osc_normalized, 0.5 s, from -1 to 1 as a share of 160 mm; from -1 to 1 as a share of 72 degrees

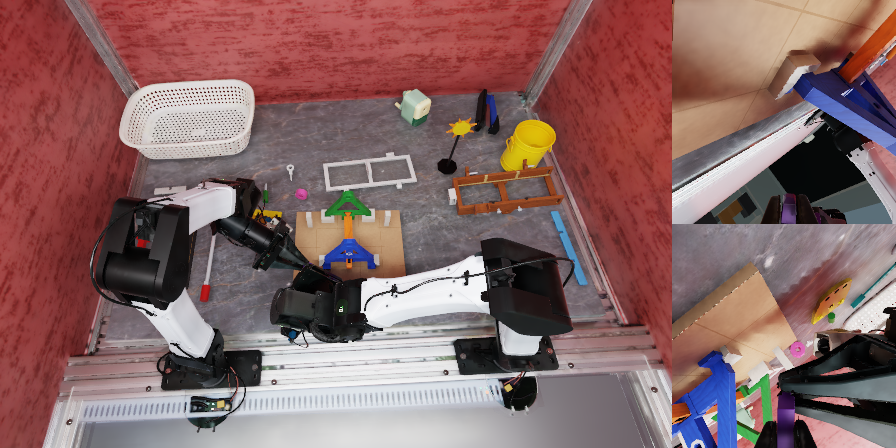R 172 90 100, 77 24 -59, 22 77 60, 8. L 195 111 81, -35 -78 -53, 44 -63 64, 8. Camera -133 34 831, 49 0 -87, -5 -100 -2

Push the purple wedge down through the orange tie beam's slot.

[0.003, -0.003, -0.012, -0.003, 0.002, 0.001, 1.00, 0.013, 0.023, -0.003, 0.006, 0.004, 0.007, 0.29]
